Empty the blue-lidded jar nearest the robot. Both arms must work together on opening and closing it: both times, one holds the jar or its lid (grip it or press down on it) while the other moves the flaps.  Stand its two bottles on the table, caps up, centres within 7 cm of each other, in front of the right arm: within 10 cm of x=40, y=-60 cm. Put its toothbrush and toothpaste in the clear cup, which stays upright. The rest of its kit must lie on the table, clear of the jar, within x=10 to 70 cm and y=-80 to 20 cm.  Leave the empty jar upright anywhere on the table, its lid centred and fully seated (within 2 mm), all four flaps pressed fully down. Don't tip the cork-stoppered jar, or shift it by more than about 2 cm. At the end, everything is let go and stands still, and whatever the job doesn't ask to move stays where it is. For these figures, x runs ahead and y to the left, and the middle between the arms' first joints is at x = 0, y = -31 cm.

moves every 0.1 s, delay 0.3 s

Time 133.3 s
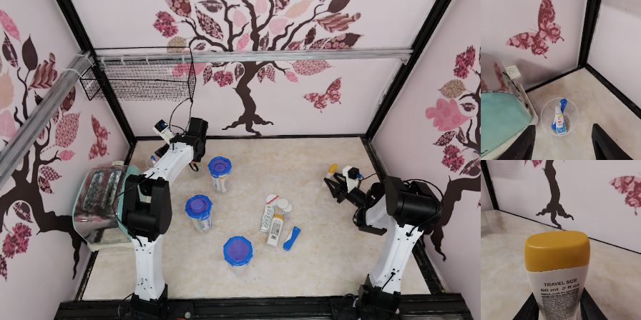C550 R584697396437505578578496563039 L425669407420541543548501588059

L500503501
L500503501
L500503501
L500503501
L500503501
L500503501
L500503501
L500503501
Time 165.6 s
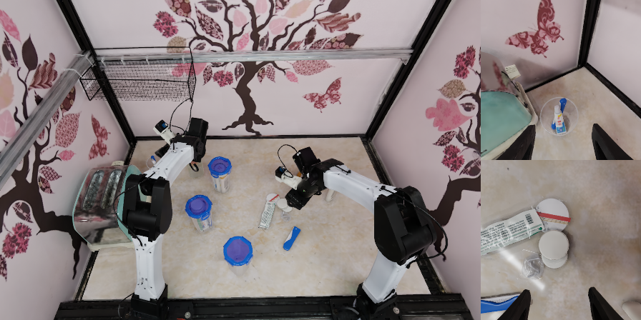C550 R546700373480596519563497578058 L425669407420541543548501588059

R499513495489499489500
R504513489490499491500
R506513488491500493500
R507512488492500494500
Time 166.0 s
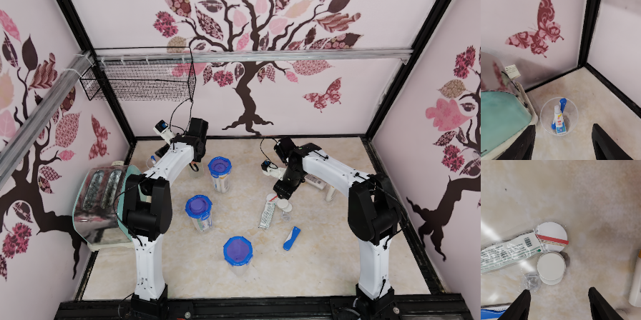C550 R539699379489599513559496581058 L425669407420541543548501588059

R507512489493500494500
R506512490493500495500
R506512490494500495500
R505511491494500496500
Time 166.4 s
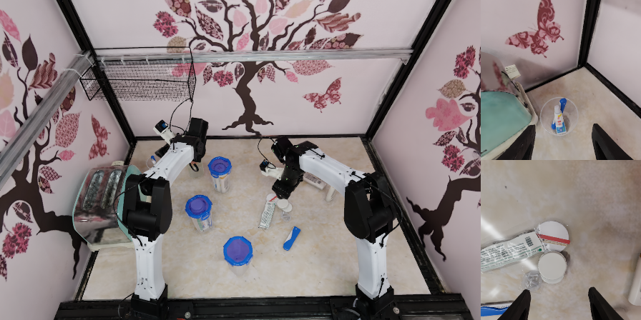C550 R539700379492599511559496581058 L425669407420541543548501588059

R503507493496500497500
R501503496
hold
hold
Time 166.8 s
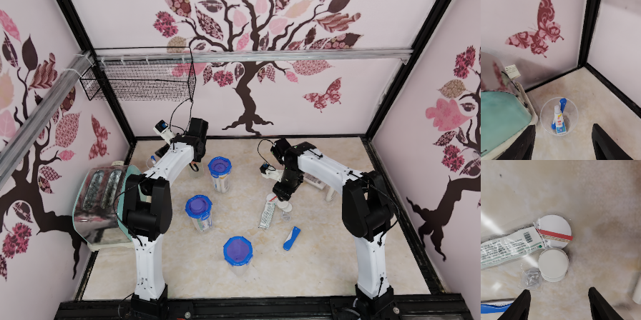C550 R540702377495600507559497581058 L425669407420541543548501588059

hold
hold
hold
R499511500498504499500
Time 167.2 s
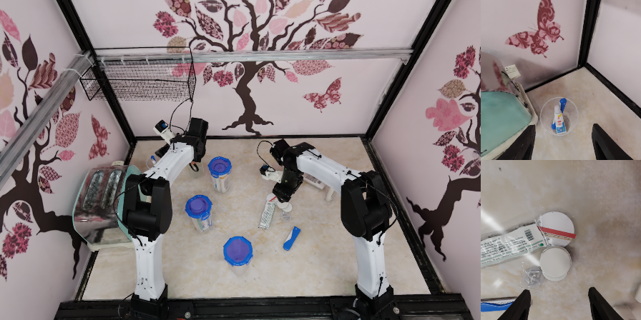C550 R540703377496600505558498581058 L425669407420541543548501588059

R498523499495508498500
R498530499494508497500
R499531498493506496500
R499524499495504497500
R498518501497502498500
R499513500
